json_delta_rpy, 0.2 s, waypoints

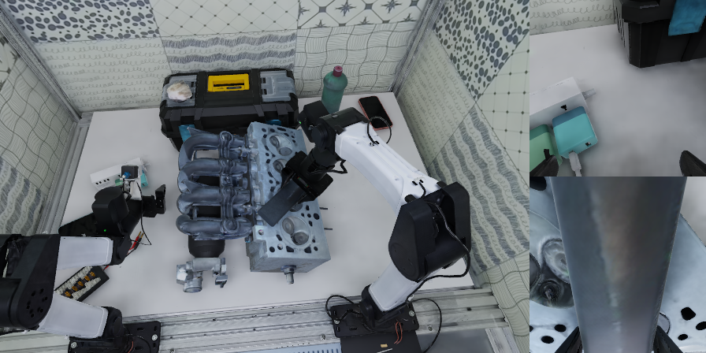R 280 -138 152, -6 41 -91, -71 -66 -25, 50. L 377 259 66, 89 -12 -43, -15 -99 -5, 88. Camera -90 -45 826, 53 -3 -85, -8 -100 -1

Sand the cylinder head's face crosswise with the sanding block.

{"right": {"position": {"x": 42.6, "y": 0.7, "z": -2.6}, "rotation": {"roll": -0.6, "pitch": -1.4, "yaw": 0.6}, "grip": 0.08}, "left": {"position": {"x": 0.1, "y": 0.0, "z": 0.2}}}
